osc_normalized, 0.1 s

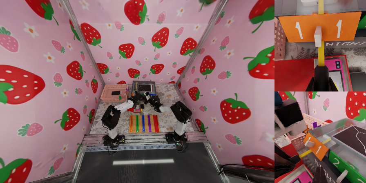R 409 7 147, 68 72 -16, 73 -69 0, 0. L 384 96 100, 61 0 -79, -9 -99 -7, 20. Camera -119 87 893, 63 -2 -77, -3 -100 0

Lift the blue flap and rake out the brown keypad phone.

[0.000, 0.000, 0.000, 0.000, 0.000, 0.000, 1.00, 0.000, -0.004, -0.001, -0.002, 0.000, -0.004, 1.00]
